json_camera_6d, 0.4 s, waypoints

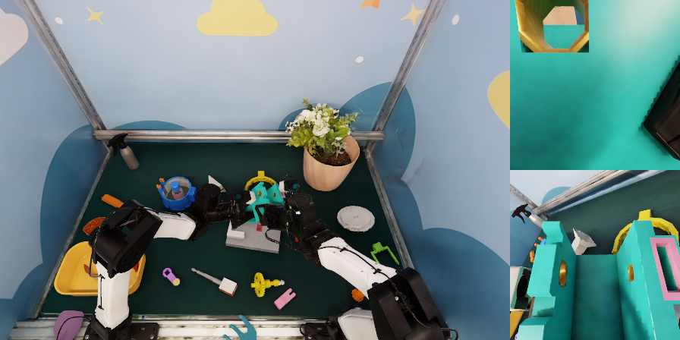R 41 124 867, -55 -22 80, 80 12 59, 74. L 4 130 923, 92 -4 40, 25 84 -49, 36. Camera 898, 0 -63 -77
{"right": {"position": [0.041, 0.124, 0.867], "rotation": [0.227, -0.967, -0.114, 0.802, 0.119, 0.585], "gripper": 0.074}, "left": {"position": [0.004, 0.130, 0.923], "rotation": [0.310, -0.548, -0.777, 0.249, 0.835, -0.490], "gripper": 0.036}}

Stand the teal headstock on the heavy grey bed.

{"right": {"position": [0.040, 0.126, 0.868], "rotation": [0.220, -0.970, -0.104, 0.799, 0.118, 0.589], "gripper": 0.033}, "left": {"position": [0.005, 0.131, 0.921], "rotation": [0.308, -0.545, -0.780, 0.236, 0.838, -0.492], "gripper": 0.056}}
